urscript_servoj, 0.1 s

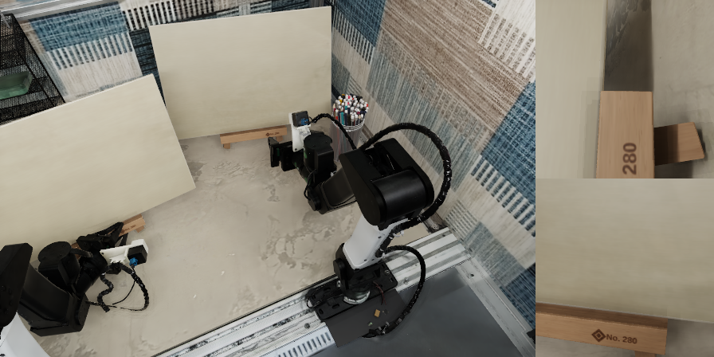R joints -2 85 18 55 0 2, 384 -323 115, 97 -5 -24, -6 -100 -4, 93. L joints -16 105 15 72 23 80, 330 139 50, 72 -62 -30, -42 -5 -91, 23. Camera -209 -4 863, 54 -24 -81, -40 -92 0
servoj([-0.0396, 1.4920, 0.3070, 0.9677, 0.0039, 0.0391]) # right
rq_move(0) # right
servoj([-0.2830, 1.8301, 0.2574, 1.2502, 0.4069, 1.3968]) # left
rq_move(193) # left

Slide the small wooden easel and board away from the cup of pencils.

servoj([-0.2264, 1.8068, 0.2752, 1.1801, 0.4895, 1.4362]) # left
rq_move(231) # left
